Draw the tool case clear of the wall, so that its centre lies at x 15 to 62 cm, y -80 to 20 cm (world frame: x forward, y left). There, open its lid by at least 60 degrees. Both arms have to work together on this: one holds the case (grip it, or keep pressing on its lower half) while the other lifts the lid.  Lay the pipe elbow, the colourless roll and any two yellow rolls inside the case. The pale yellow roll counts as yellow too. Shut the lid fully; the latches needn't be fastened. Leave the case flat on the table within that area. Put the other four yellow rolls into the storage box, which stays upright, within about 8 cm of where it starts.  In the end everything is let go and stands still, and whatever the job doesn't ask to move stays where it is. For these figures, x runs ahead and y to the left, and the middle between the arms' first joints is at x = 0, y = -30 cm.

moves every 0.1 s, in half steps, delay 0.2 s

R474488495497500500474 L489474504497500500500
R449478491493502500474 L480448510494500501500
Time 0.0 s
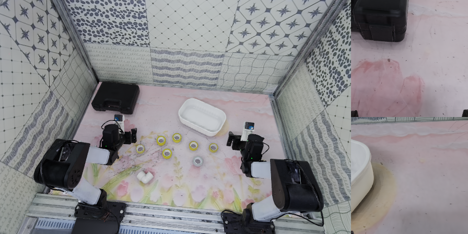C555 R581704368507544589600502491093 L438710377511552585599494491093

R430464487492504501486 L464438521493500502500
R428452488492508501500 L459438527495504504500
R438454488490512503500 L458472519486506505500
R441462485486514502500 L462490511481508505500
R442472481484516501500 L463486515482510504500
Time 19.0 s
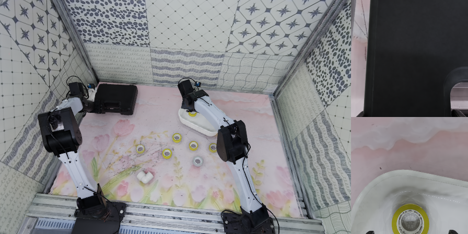C555 R526701405517582555596499473058 L393709409500582557600502498074

R440430457529464512534 L551494459499488494500
R447432460526466512519 L549494462500488493500
R439422458528464513500 L550494460500488493500
R435418456531462516500 L550494458499486492500
R441426455526466515500 L547494461499488492500
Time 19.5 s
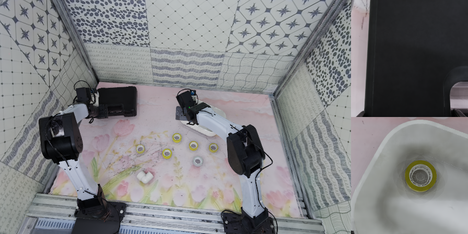C555 R519698392503579562600501494092 L399709401491582556599503512074

R439428451526464515500 L550496458499486492500
R434426452528460516500 L551496453500484490500
R444434458525466514500 L547496458500488490500
R439436461525462514500 L548496454499484492500
R434440468527456518500 L553496450499482492500
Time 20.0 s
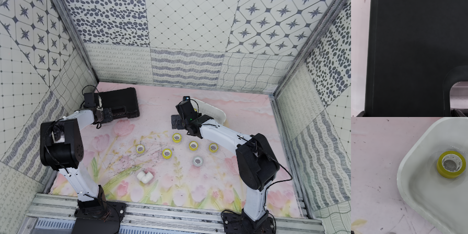C555 R510694380485573566598505517092 L404709393482582554596504526074

R434454468528450516500 L559496439499476492500
R429458474528446516500 L560496435498474489500
R427458487531444519500 L557496435498474489500
R424458495531444521500 L554496433498472489500
R426466502531442521500 L554496433498470489500
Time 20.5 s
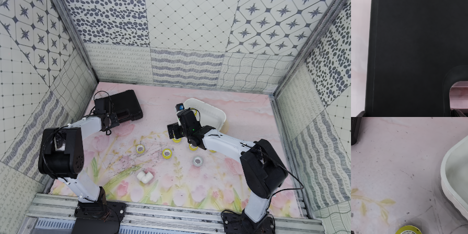C555 R502695373464567565590507543092 L412709383472581551591504542074

R427476507530442520500 L552496432498468489500
R429496514528442516500 L550498430498468489500
R430512512525442514500 L547496428498466489500
R422518513525444514500 L544496428497466488500
R415508519526448515500 L540498435496468489500
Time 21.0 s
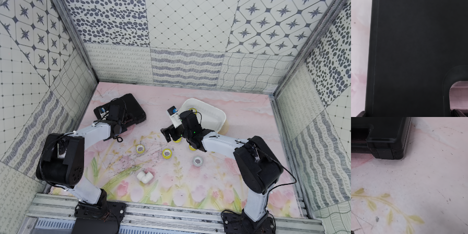C555 R491699374439556555570507571092 L421709372462580546581504559074

R416488524527456518500 L532498441496472489500
R428478526523468515500 L526496449496476489500
R439474524519480515500 L521496456496480489500
R449478521516486512500 L521496463495484486500
R458484519512490511500 L520496467495486486500
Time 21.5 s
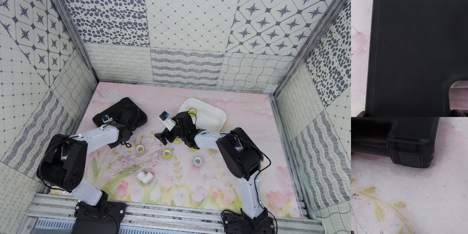C555 R480707377425550544552504585092 L427709364455579542571504570074

R462484514508492509500 L519496472495488486500
R463482512508494509500 L519496475495490486500
R464480511508494509500 L520496477495492486500
R463480509507494508500 L520496477495492486500
R466482509507494508500 L521496479495492486500
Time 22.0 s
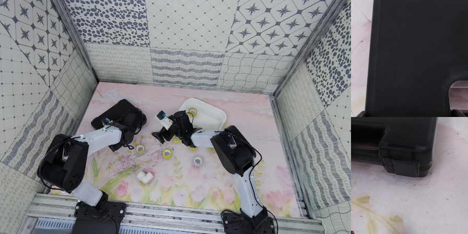C555 R477710379424548543551503586092 L428709361453579539567503574074

R466482509507494508500 L520496480495494486500
R471480505505494506500 L519496485492496487500
R475478503505494506500 L518496486492496487500
R476474502505494506500 L517496488492498487500
R477474500505494506500 L517496491492498487500
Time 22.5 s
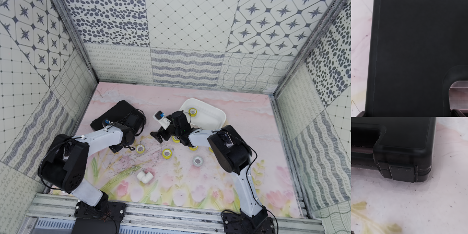C555 R475711381423547543550503587092 L428708360452579538565503576074

R479476501505496506500 L517496491492498487500
R480476500505496506500 L517498491494500488500
R483480499505496504500 L514502491496500489500
R487486500 L513504492497502490500
R494492501 L511504496497502490500
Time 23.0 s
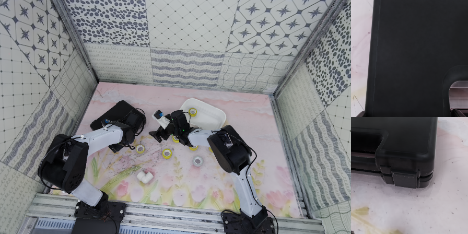C555 R473709381422546542548502587092 L429708359452580536563503577074

L510504497498502493500
L509502502
L506502502
L505500504
L504500505
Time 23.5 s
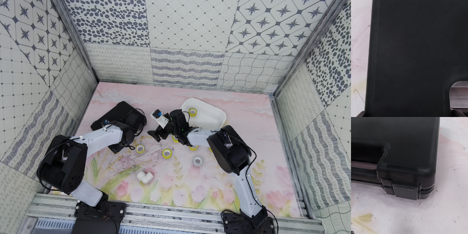C555 R472708381421544542548501588092 L430708358455582535563502577074

L502500504
hold
hold
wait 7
R482520507
R463538512
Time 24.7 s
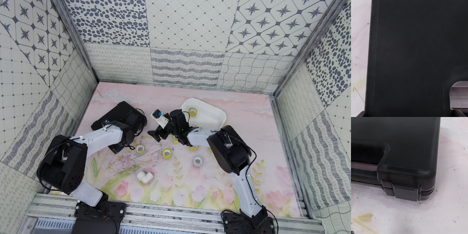C555 R472708381421544542548501588092 L430708358456583535564502577074

R448548518
R447542517500500503500
R455522519
R463504525504502505500
R468496526504504505500
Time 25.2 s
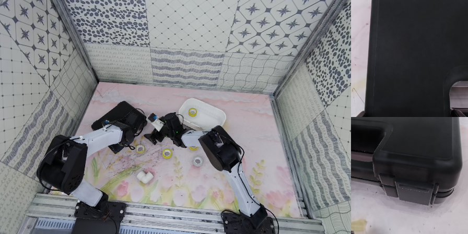C555 R464719382421546540546502589092 L430708358456583535564502577074

R470496523
R476500515
R479502511
R480500513
R482500514
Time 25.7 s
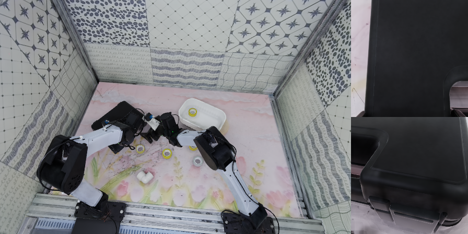C555 R459719385420544541546500589092 L430708358456583535564502577074

R482502511
R486506509494502498500
R491506506494502498500
R495506504494504498500
R497506500494504498493
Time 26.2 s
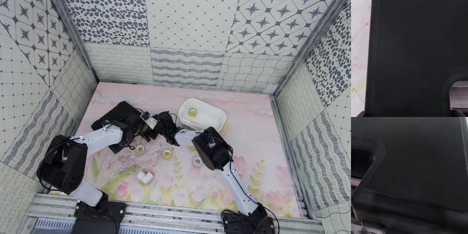C555 R457719387420543542546499589092 L430708358456583535564502577074

R497504500496504499493
R497504500496502499486
R497504500496502499486
R497502500496502499486
R497502498496500499486
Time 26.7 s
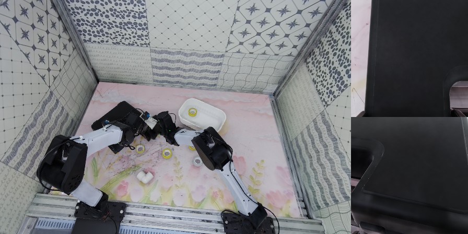C555 R457719387421544542547500588074 L430708358456583535564502577074

R495502496497498500486
R494502495497498500486
R494500495499498502493
R495502494499498502493
R495500494499498502493
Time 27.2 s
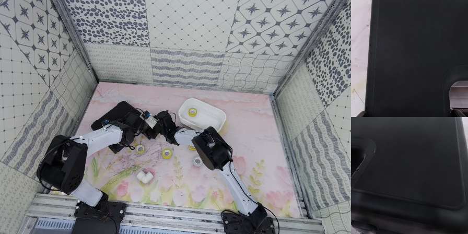C555 R457719388421544543548500588068 L430708358455582535564502577074

R495502494
R495502494
R495500494
R496500495
R496500495
R496502495
R496500495
R496500495
R496502495
R496502495
R496502495
R496500495
R498500496
R498500496
R498500496 L496490499500500497506
R498500496 L490478500
R498502496 L486464502496500495500
L485454503496500492500
L484446505496500492500
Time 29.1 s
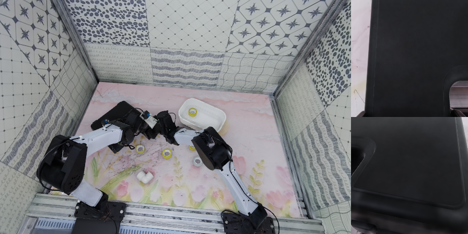C555 R457719388421544543548501588068 L429707358456583534564503577074

L483442509500500493500
R503502500 L480436513502500494500
R504502501 L477432517502500494500
R504502501 L471428521502500497500
R504502501 L469426524502500497500
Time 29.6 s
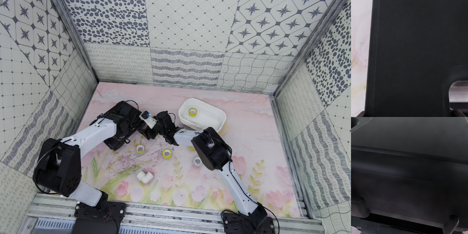C555 R456719387420543542548502588068 L428699359462588528564503576074

R504502501 L464426528504498498500
R504502501 L460426530504498498500
R504502501 L457432533503500500500
R504502501 L457440533501502498500
R503502502 L458448536500502497500
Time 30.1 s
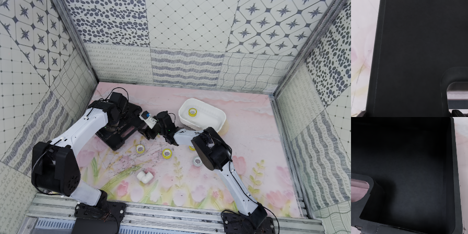C555 R456719387420544542547501588068 L423687362468591525564502577074

R503502502 L458452536500502497500
R503502502 L455454539500502500500
R503502502 L453456542500502500500
R503502502 L449460544500502500500
R503502502 L449462544500502500500
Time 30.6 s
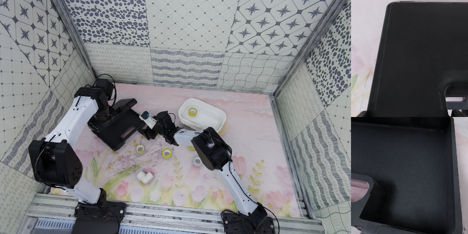C555 R456719387420544542547501588068 L417679367474594520564501577074

L448466546500502500500
L448470546500502500500
L446474547
L446476547
L446480547
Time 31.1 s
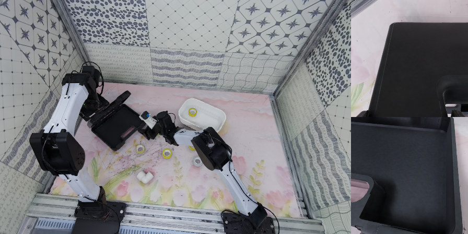C555 R456719387420544542547501588068 L409672374478596517564501577074

L444482548505502504500
L457488537506502505500
L459492537505502506500
L463494535505502506500
L458492539505502506500
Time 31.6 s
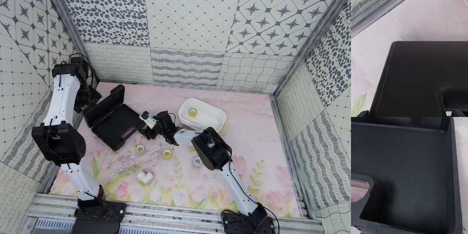C555 R456719387420544542547501588068 L402669380479596516563501577074

L464496531505502506500
L468498529505502506500
L472498527505502506500
L469498527505502506500
L468500529505502506500
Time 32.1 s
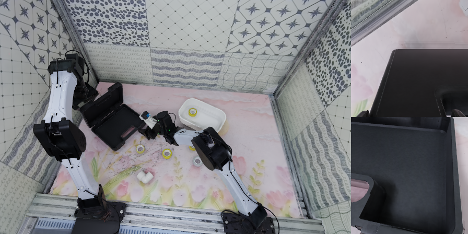C555 R456719387420544542547501588068 L398668383479596516564501577074

L469500527505502506500
L469500527505502506500
L473500525505502506500
L477500520505502506500
L481500518505502506500
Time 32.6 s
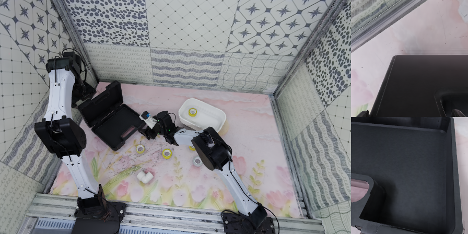C555 R456719387420544542547501588068 L395668385479596516564501577074

L482502517505502506500
L482502517505502506500
L482502517505502506500
L482502517505502506500
L486502515504502505500
L492500511
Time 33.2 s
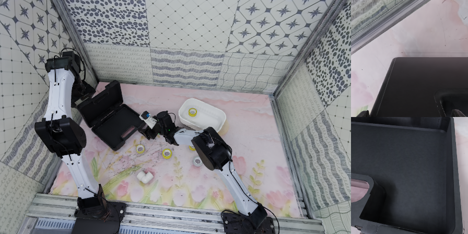C555 R456719387420544542547501588068 L394668386479596517564500577074

L494500508
L498500506
hold
hold
hold
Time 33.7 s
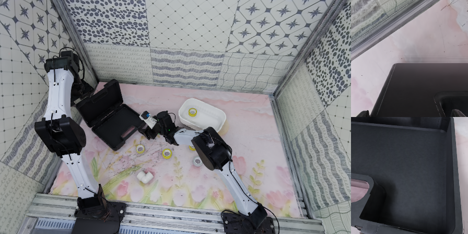C555 R456719387421544542547501588068 L393668388477595519564500577074

hold
R501500498497500500525 L501502498500500500515
R501500498497500500525 L501502496500500500515
R503500502500502500517 L504504491497498498510
R509500512501508498500 L505508476491494496500
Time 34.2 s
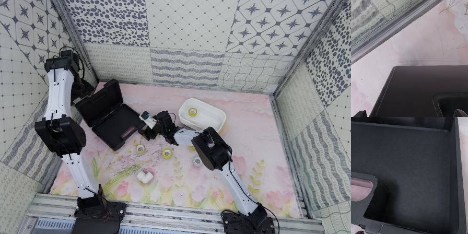C555 R455719386419544539544502590091 L392667391475594523566499575088

R509500512501508498500 L506508472489494494500
R509502512501508498500 L508508473491494496500
R523496503501508498500 L507478478502496507500
R538490493501508498500 L507446485514498521500
R552474484501506498500 L522428474523508525500
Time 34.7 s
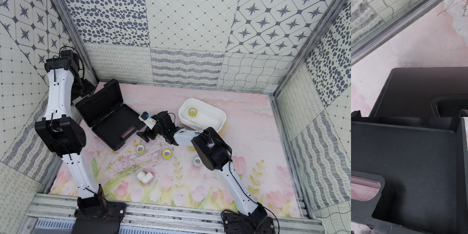C555 R455719386419543539544502590092 L392669389476595519565501576088

R553456480 L541422466527520523500
R555432484 L551438459525528517500
R552408487504502505500 L555456461520532510500
R532410497508502509500 L535474484515524507500
R526392499511502508475 L538482483512526507500
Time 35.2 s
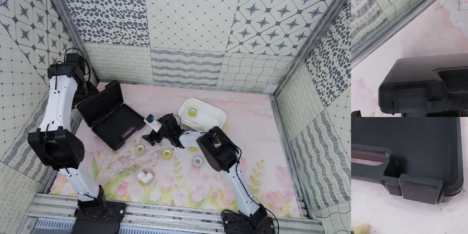C555 R467719379423551539547504588092 L401661379469590530573502569088

R525380497511502508475 L546484480512530504500
R536386492506506502485 L561488463510538503500
R538390493506508499500 L564480456513540502500
R540408497500512493500 L562488454510542500500
R545430494497514488500 L560502455508542499500
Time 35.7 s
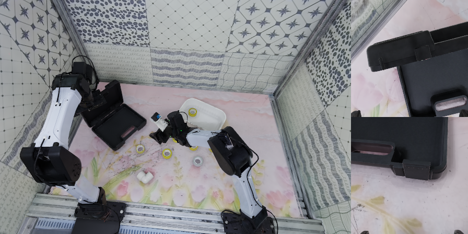C555 R474708375426555538550506587067 L410661371473589536584504554088

R546440492494516485500 L558512454504544498500
R546442492492518484500 L558518454502544497500
R546438492492518484500 L558514454502546497500
R545434497494518485500 L559514452504546495500
R541426499497518485500 L560516450504544495500
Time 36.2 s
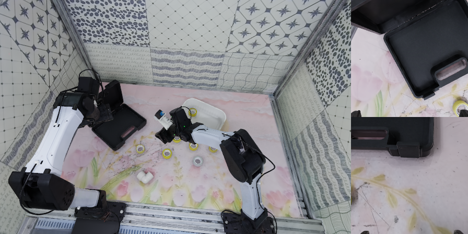C555 R483705371438569537557508582067 L419665360481590539594505534088

R540420503498518486500 L562518449504544495500
R540420503498518486500 L560518450501544496500
R540422500497518488500 L559520449501544496500
R542426497495518486500 L559520449499544494500
R542428497495518486500 L558522444499544494500
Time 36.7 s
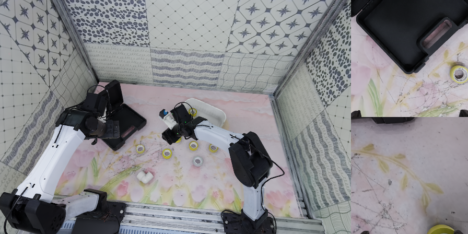C555 R493702366456584532567507573067 L430672346493592539600506505088

R542428497495518486500 L559522442499542494500
R545428497495518486500 L559524439496542495500
R545432497497518485500 L557526438495542496500
R546434495495518484500 L554526438494540495500
R540448500495516486500 L554528436494540495500
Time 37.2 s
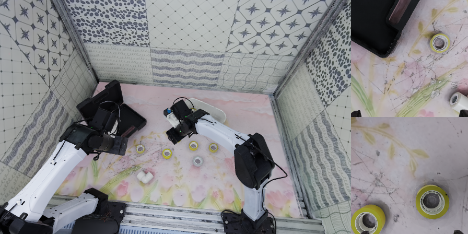C555 R502698361472593525575505566067 L441677334504593537597505478088

R535466504497516488500 L552526434494538495500
R523478510500512493500 L554528433494538495500
R510482513504508498500 L552526434494536495500
R497480520508504503500 L535518457494522495500
R491478526511502506500 L531514463496518495500
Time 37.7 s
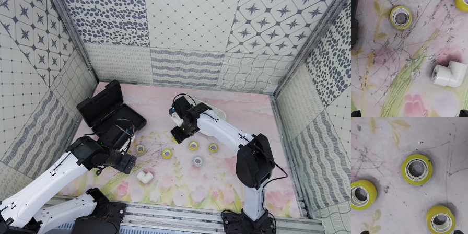C555 R509695358485597519581501559067 L451684321513594530587504450088

R488478529512500507500 L528514466496516495500
R488478529512500507500 L532516461496518495500
R488482526512500507500 L527510475498512493500
R489486522509500504500 L524510485498506493500
R492492514506500505500 L522510491500506493500
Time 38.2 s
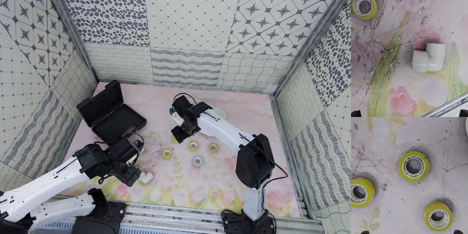C555 R509693359484597521581501558067 L456688313516596525579503439088

R494494508 L523512490500506493500
L523512493500506493500
L522510494500504493500
R501502496 L521510496500504493500
R501502496 L521512496499506494500
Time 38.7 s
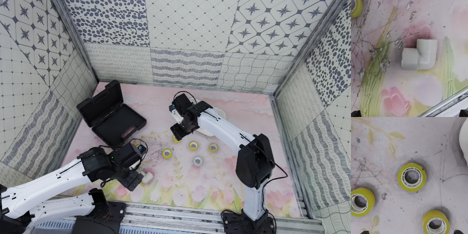C555 R508692362482595524581500558067 L458690311517596523576502436088

R501502496 L520508497499504494500
R501502496 L517504498500504493500
R502502497 L517500498500502493500
R502502497 L514498498500502493500
R502502497 L513496500500502493500
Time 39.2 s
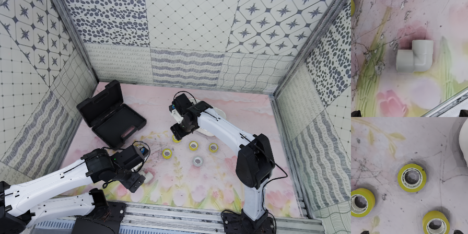C555 R508692362482595524581500558067 L459693310517596523575502434088

R502502497 L510496500500500493500
R502502497 L510496500500500493500
L508498499499500494500
L507498498
L504500498
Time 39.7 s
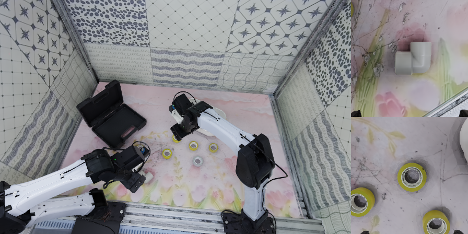C555 R508692361483596524581500558067 L460692311519595523575502434088

hold
hold
hold
hold
R491518516 L520518513
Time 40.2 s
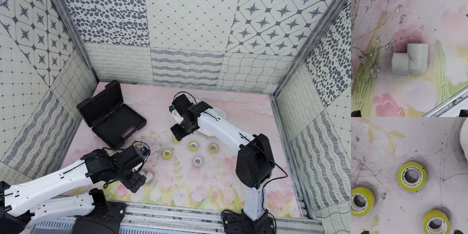C555 R508693361483596523581500558067 L460692310520595523575500434088

R480536530 L539536527
R479542534 L543536530
R475560539 L541550529
R477564540 L537558528502498497500
R474570541 L531568529504498495500
R477580537504498501500 L528574529
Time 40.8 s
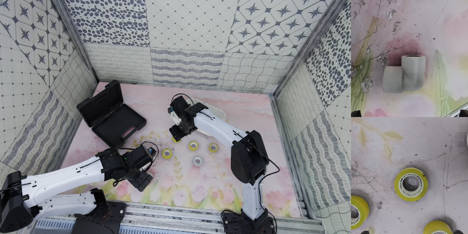C555 R506701365484596522582500558067 L466701313518596521575500434088

R481582528 L521568526505500494500
R487580520 L517558523506500492500
R492566511 L508546516506502492500
R494554508 L500538507505502494500
R494536508 L500522507505502494500
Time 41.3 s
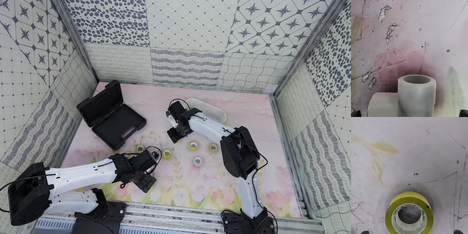C555 R504713368484596523582500557067 L467715315517596520576500435088

R494526508 L502508507
R495520506500498500489 L507496510504502495481
R498520503498498499489 L506494509504502498481
R499520502498498499494 L502496507503502500489
R500520503 L502498507
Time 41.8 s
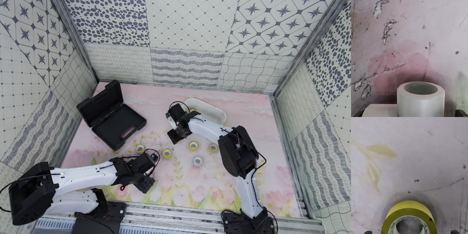C555 R503716369483595524582500558056 L467719315519596521576499435070

R500518503 L501498506
R500512500 L501498506
R500504500500500500476 L499498504500500500475
R500498500500500500476 L500498503500500500475
R498498499500500500485 L502498501500500500487
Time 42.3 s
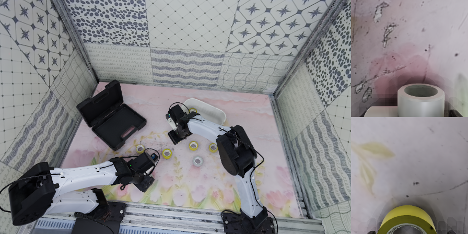C555 R504719369483596523581500558048 L467719316520596522575500434058

R498498499500500500485 L502498501500500500488
R500498500500500500485 L502498501500500500488
L502498501500500500488
R500462500 L502462501
R498426499 L502426501
R499392502 L502394501
R498364503 L496388495
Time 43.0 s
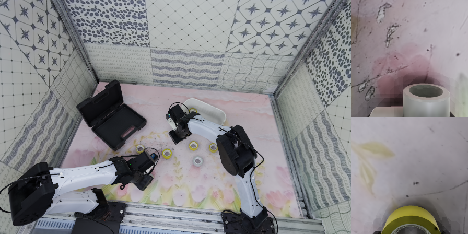C555 R504718369484596522581500558047 L467715317520595522575500434057

R501390498 L482434487495498506490
R507420490 L476478479492500511490
R510452487 L476506479493500512490
R507466490 L484506485494498508490
R502464497 L492502491
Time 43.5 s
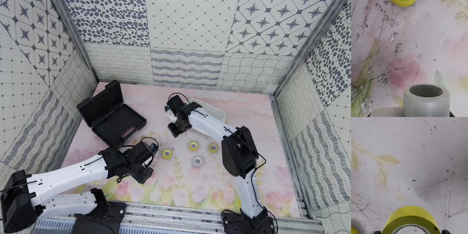C555 R503705370484596522581500558047 L468700317521595523575499434057

R502464501 L495502494
R500464503505500504490 L498500496
R498466506506500505490
R496478505
R498492503
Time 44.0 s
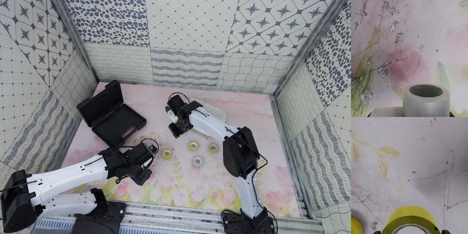C555 R504703369484596522581500558047 L467701316520596522576499435057

R499504502
R499506502
R500506500
R500506500
R500506500
R500506500
R500506500
R500506500
R500506500
R518486509498514499490 L487500523501496498490
R538466519498528499490 L470502545500492500490
R538462519498528499490 L470502545500492500490
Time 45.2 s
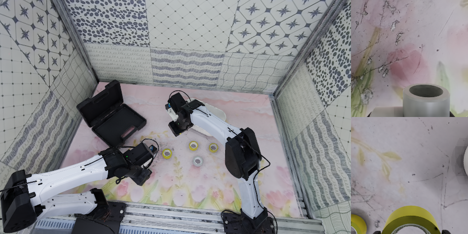C555 R504700370483596524582500558047 L467701316519596522576500435057

R553460523498536499490 L471504551501494498490
R561462519497542498490 L473504555500496497490
R570464520497548498490 L465506569498494496490
R573464526497554498490 L462506574498494496490
R578476527497556498490 L467506573499496494490
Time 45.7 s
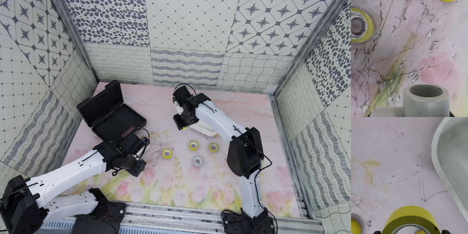C555 R512692376487595527591501540047 L457701328514596525584502445057

R576486525497556498490 L467504573499496494490
R576506523495556496490 L469504574499496494490
R576518523495554496490 L467504576502496494490
R573526526495554496490 L466504577502496494490
R574532528495556496490 L465506576502494494490
